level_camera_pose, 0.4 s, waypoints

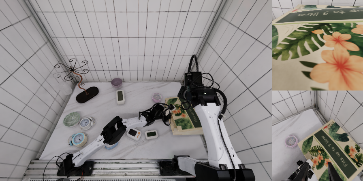R 303 485 383, 35 72 60, 87 0 -50, 33. L 284 747 397, 91 30 27, 29 -2 -96, 0. Camera 800, 0 76 65, 100 0 0
R576621346535572560587500450033 L571687349591530527529498404000

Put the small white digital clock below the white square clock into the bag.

R576621346535572561587500450033 L561687350590537523525498403000
